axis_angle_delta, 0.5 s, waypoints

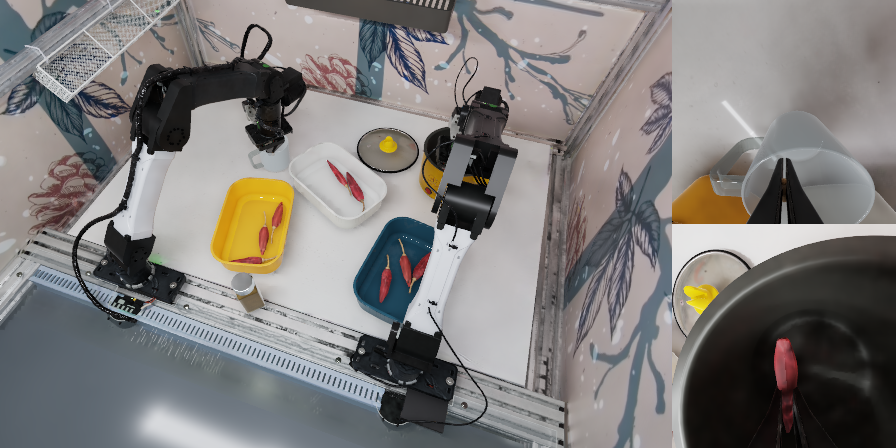R 497 -278 79, 31 25 -92, 26 -95 -17, 11. L 416 170 57, 6 15 -99, 80 -60 -4, 4. Camera -252 -246 842, 53 18 -83, 33 -94 0

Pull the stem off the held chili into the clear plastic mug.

right position: 1.5 -0.1 -1.0; rotation: -0.01 -1.00 -0.02 3.9; gripper: 1.0
left position: 1.0 -0.4 -1.3; rotation: -0.48 -0.87 0.03 1.3; gripper: 0.1
